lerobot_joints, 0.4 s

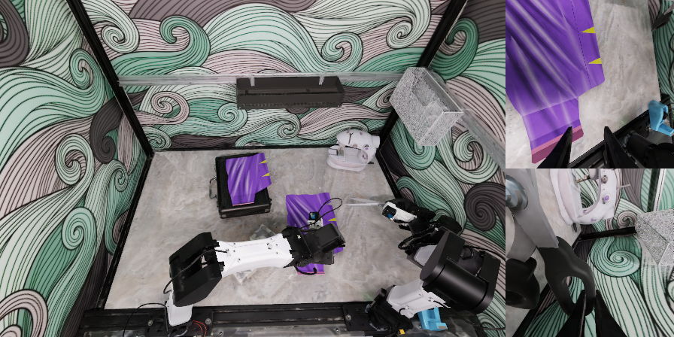R joints -43 88 21 52 -35 -86, 333 -484 132, 97 -12 -20, 16 -24 96, 10. L joints -72 108 82 -30 -7 -60, 169 -149 116, 29 -49 -82, -23 -87 43, 36. Camera -116 75 884, 64 -1 -77, -2 -100 -1
{"right_j1.pos": -43.1, "right_j2.pos": 87.7, "right_j3.pos": 21.1, "right_j4.pos": 51.9, "right_j5.pos": -35.3, "right_j6.pos": -85.8, "right_grip.pos": 11, "left_j1.pos": -71.7, "left_j2.pos": 108.4, "left_j3.pos": 81.8, "left_j4.pos": -29.9, "left_j5.pos": -6.9, "left_j6.pos": -60.4, "left_grip.pos": 38}

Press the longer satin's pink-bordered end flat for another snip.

{"right_j1.pos": -40.5, "right_j2.pos": 94.0, "right_j3.pos": 18.3, "right_j4.pos": 64.0, "right_j5.pos": -28.6, "right_j6.pos": -110.4, "right_grip.pos": 0, "left_j1.pos": -75.1, "left_j2.pos": 107.9, "left_j3.pos": 77.5, "left_j4.pos": -31.5, "left_j5.pos": -13.8, "left_j6.pos": -75.8, "left_grip.pos": 38}
